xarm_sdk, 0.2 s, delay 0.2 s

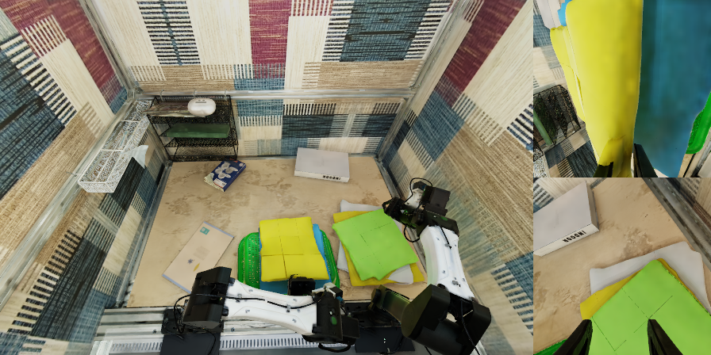R 303 -400 186, 69 0 -73, -38 -86 -35, 50. L 75 -25 171, 73 8 -68, -69 7 -72, 17. Camera -112 60 890, 63 -1 -77, -3 -100 -1
right.set_servo_cartesian([303.1, -400.2, 185.6, -154.0, -36.2, -39.7])
right.set_gripper_position(462)
left.set_servo_cartesian([74.8, -24.6, 170.8, -133.2, 6.4, -89.4])
left.set_gripper_position(161)

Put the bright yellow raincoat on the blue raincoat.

right.set_servo_cartesian([303.2, -400.5, 185.6, -154.1, -36.3, -39.7])
right.set_gripper_position(472)
left.set_servo_cartesian([71.0, -37.0, 166.0, -134.9, 0.8, -88.2])
left.set_gripper_position(468)
